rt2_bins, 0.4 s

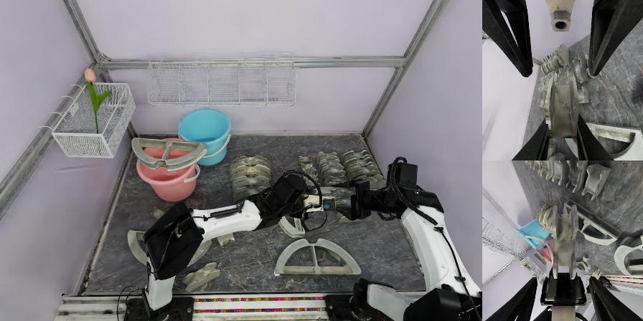R 270 -242 209, 48 64 -60, -75 -6 -66, 69. L 289 -180 179, 46 -76 -46, -75 -6 -66, 32. Camera -122 62 864, 64 -1 -77, -1 -100 0

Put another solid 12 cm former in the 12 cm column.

0 132 135 122 127 129 127 64 128 128 130 127 128 128 255
